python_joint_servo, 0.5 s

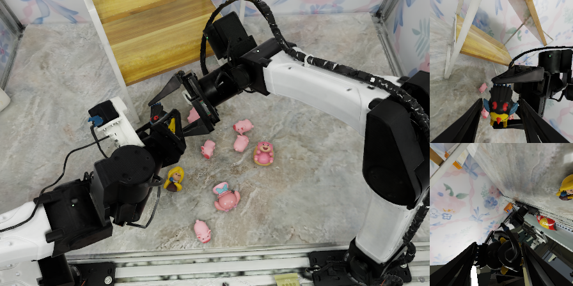R joints 35 109 85 -30 -66 85, 267 75 199, -35 88 -32, -60 -48 -64, 72. L joints -62 61 32 10 -46 -55, 254 80 209, 93 -26 -25, -4 -77 63, 65. Camera -41 -4 701, 45 -2 -89, -5 -100 0
right.servo_j([0.618, 1.909, 1.484, -0.516, -1.156, 1.490])
right.gripper.move(0.072)
left.servo_j([-1.086, 1.071, 0.555, 0.169, -0.797, -0.961])
left.gripper.move(0.065)

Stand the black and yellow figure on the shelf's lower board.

right.servo_j([0.618, 1.910, 1.484, -0.516, -1.156, 1.490])
right.gripper.move(0.068)
left.servo_j([-1.023, 1.125, 0.562, 0.230, -0.730, -0.918])
left.gripper.move(0.059)
